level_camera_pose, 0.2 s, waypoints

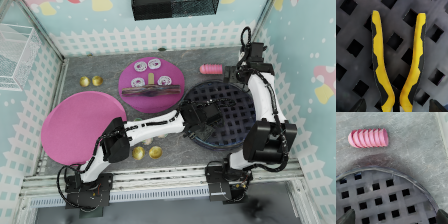R 289 700 533, 6 83 55, 99 0 -10, 93. L 129 809 337, 27 92 28, 70 1 -72, 72. Camera 899, -2 89 46, 100 2 0
R572675383506583555599500490093 L532702334527592528570501428072

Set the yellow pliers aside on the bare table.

L533706335529592528570500428071
